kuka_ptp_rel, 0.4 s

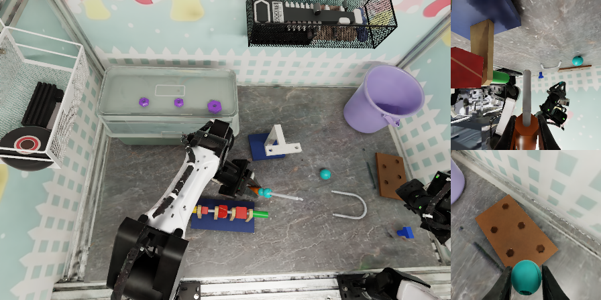R joints -21 68 33 -15 17 27, 269 -462 94, 47 -50 -72, -78 -62 -7, 30. L joints -22 107 82 -67 55 -83, 266 51 146, -30 -75 -58, 90 -43 8, 18. Camera 127 179 750, 40 -8 -91, -4 -100 7

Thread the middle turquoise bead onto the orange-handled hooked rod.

R: PTP_REL {A1 7.25, A2 -6.02, A3 5.78, A4 -16.11, A5 -3.76, A6 5.12}
R: GRIP(0.0)
L: GRIP(0.0)
